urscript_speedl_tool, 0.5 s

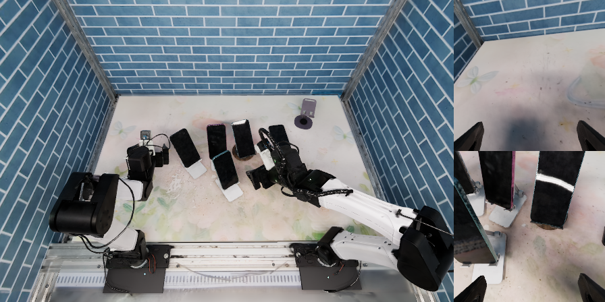R 118 723 398, -42 67 61, 84 4 54, 92. L -294 765 514, -13 37 92, 99 14 9, 93. Camera 854, 0 84 54, 100 0 0

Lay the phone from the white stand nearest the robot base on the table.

speedl(in_tool([-0.007, -0.104, -0.013, 0.09, 0.21, -0.12]), a=5) # right
rq_move(1) # right
speedl(in_tool([0.000, 0.000, 0.000, 0.00, 0.00, 0.00]), a=5) # left
rq_move(0) # left
